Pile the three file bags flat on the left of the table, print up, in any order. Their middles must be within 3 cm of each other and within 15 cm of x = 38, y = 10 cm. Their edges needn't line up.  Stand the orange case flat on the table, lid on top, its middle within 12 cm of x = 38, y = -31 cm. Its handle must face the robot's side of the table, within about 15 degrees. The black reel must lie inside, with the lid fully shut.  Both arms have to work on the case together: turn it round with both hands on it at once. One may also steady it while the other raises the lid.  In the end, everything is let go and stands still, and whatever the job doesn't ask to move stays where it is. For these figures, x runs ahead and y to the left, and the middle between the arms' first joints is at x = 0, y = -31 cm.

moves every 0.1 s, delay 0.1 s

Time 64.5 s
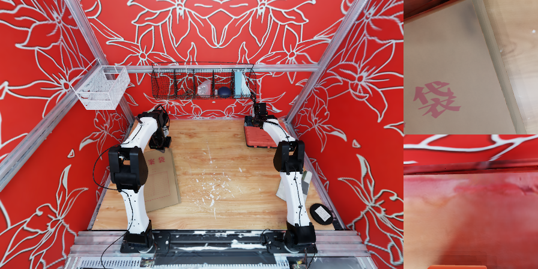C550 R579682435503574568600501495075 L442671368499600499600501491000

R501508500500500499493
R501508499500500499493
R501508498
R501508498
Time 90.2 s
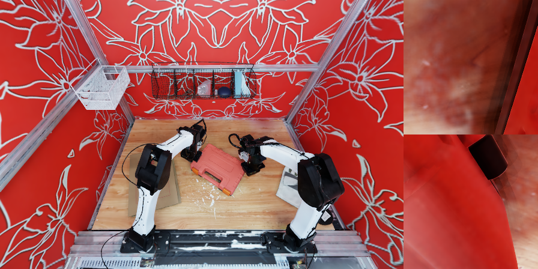C550 R558689345504600492593499536000 L479690360494600503589507454000

R485504554506501505500 L516498452496508494500
R480505553505500505500 L520498450497510494500
R478506548504500506500 L521498452497511493500
R473507546504499507500 L526499452496513493500
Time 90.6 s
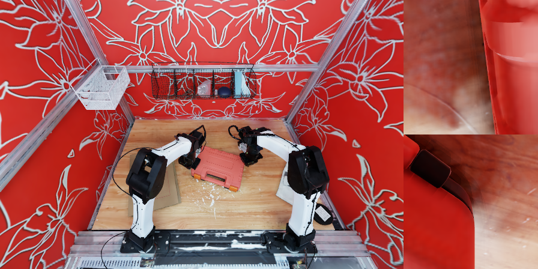C550 R558687359506600496594495533000 L477690349492600503587509451000

R470508540502498507500 L529500456496514492500
R469509533501497507500 L529500461497513492500
R469510525500497508500 L529500467497512491500
R485508513498497508500 L514498475498509491500
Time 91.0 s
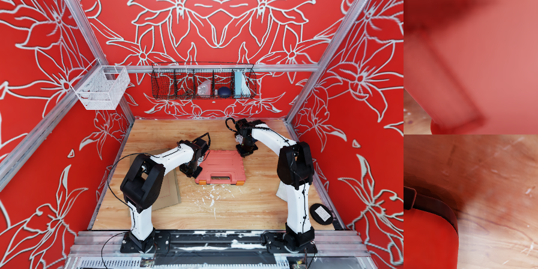C550 R555687371506600501594494532000 L480689339490600501582508443000

R500506507496497507500 L499496481498507491500
R510488493496498507500 L492476497503501490500
R518469484497498506500 L486454514509495491500
R526462476498501504540 L490450518514492492540
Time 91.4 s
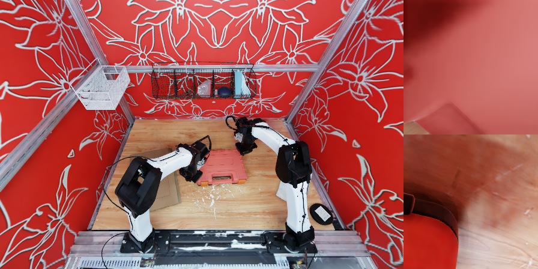C550 R556686371502600499594498533000 L479687337497600502582503443000

R529458470499503503540 L496456512515492493540
R529463469499504503540 L500468502514492495540
R519479477498502502540 L501481499509494497540
R521491476497504502540 L501490495510494497540
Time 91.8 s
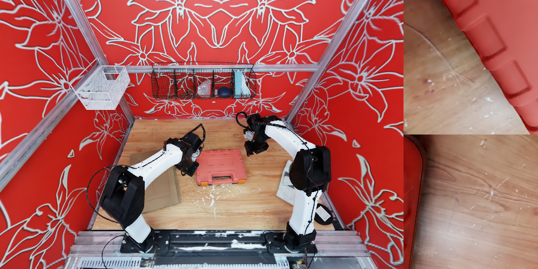C550 R566673363501600501596499528067 L478675341504599514587504451066

R525498473497506502530 L503495494513494497532
R532498468498509502514 L505494492516493496516
R524493481502508502505 L505491497515495496506
R522492484504508502500 L507491500516493495500
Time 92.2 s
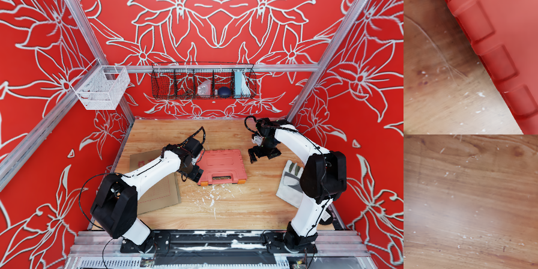C550 R575673353501600497598499521096 L480675337505597523589506455097

R524495483503509502500 L508493500517492495500
R530498475502511502500 L509495495518492495500
R525496482502509502500 L507493498516493495500
R524495483502509502500 L507492500517492495500
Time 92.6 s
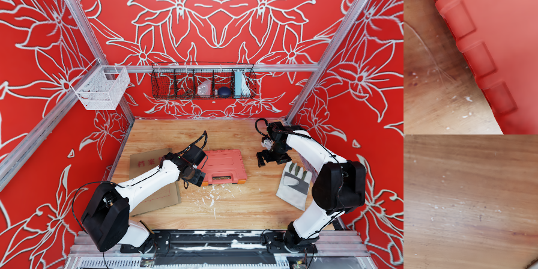C550 R583673345501600498599499511096 L482676334507594534591508460097

R524496482502509502500 L508492501518491494500
R529498474501510501500 L510494496519491494500
R523497480501508501500 L506492499516492494500
R523496481502507501500 L506491501517491494500
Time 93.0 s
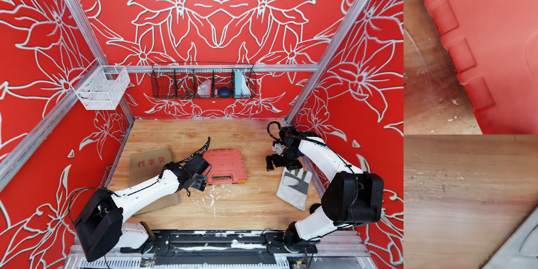C550 R592672338501600500600499499096 L485677331508589545594509466097

R525497479502507501500 L506490501519491493500
R531499472501509502500 L507492497520490493500
R524498480501507501500 L506491498517492494500
R522497481501506501500 L506489501518491493500
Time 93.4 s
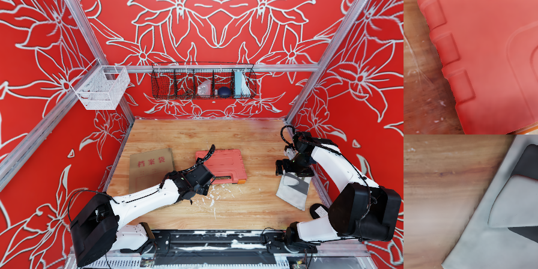C550 R601671331501600501599499487096 L488677329508582556595510472097

R523499478501506501500 L506489501519490493500
R530499471501508502500 L506491497520490493500
R524498478501505501500 L503490499517491494500
R522497480501504501500 L502490500517490493500
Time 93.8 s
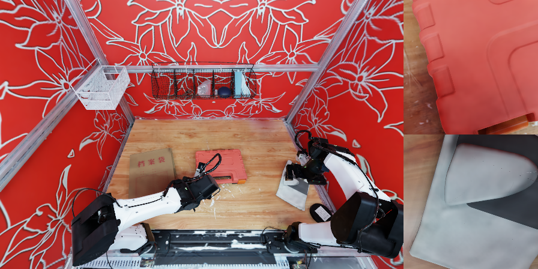C550 R610671323502600503597499476096 L491677326508574567597509478097

R522499478500504502500 L503491499518489493500
R528500471500507502500 L505493495519489493500
R521499477500505502500 L502495497516491495500
R519499477500504502500 L500494499517490494500
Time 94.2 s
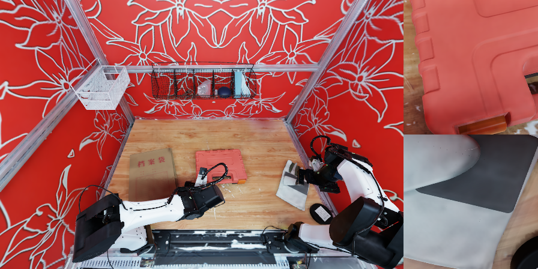C550 R619670316503600503594499467096 L495676324507565576599507485097

R521499476500504503500 L500493498518489494500
R525499471500506503500 L502494495519489494500
R519499477501504503500 L500494496516491495500
R513499482501502503500 L495492501512492495500
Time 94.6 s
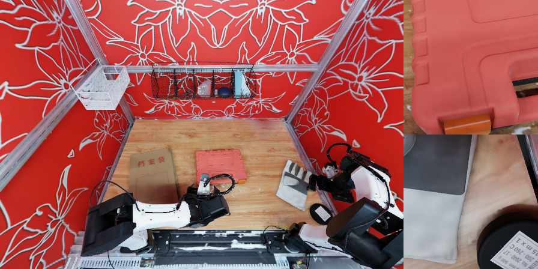C550 R628670308503600503591498458096 L497677322504555584600505492097

R511499485501501503500 L493491503509494496500
R510499486501501503500 L493492503507496497500
R510499488501502503500 L493494502506497499500
R507499491501501503500 L494495501505498500500
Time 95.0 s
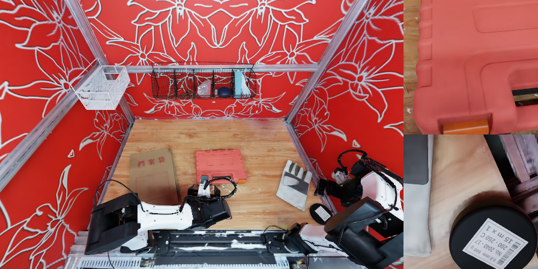C550 R632670303503600503589498454096 L497675322503551586600501496097

R506498494502500503500 L493496501504498500500
R506498495502500503500 L495497500503499500500
R505498496502500503500 L496497500
R506498497502500503500 L499496500
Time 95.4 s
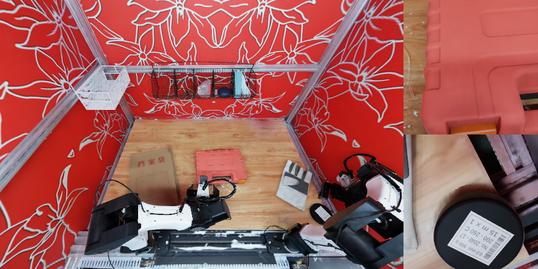C550 R634670300503600503588498452096 L496676323501549587600503497097

R506498498502500503500 L500496500
R505498500502500503500 L501497500
R503498502502499503500
R502498503502499502500
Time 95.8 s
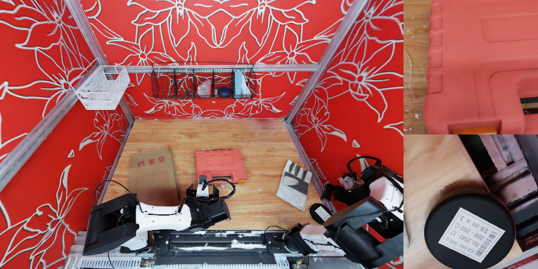C550 R636670298503600503587499451096 L496674323502548588600501498097

R501498503502499502500
R501498503
R501498503
R501498503
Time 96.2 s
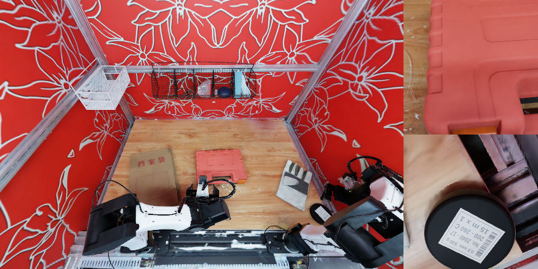C550 R636670299503600504587500451096 L496674323502548588600501498097

R500499502
hold
hold
hold
